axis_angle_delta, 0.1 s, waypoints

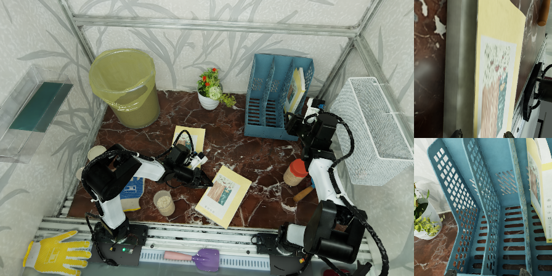R 419 -323 243, 93 19 -33, 8 -94 -33, 45. L 203 -13 38, -15 -85 -50, -15 -48 87, 28. Camera -143 -29 938, 54 3 -84, 6 -100 0

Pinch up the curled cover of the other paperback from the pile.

right position: -5.3 2.8 -4.4; rotation: 0.49 0.84 0.23 14.9; gripper: 5.0
left position: -1.1 -1.7 0.6; rotation: -0.06 0.17 -0.98 0.9; gripper: 2.8
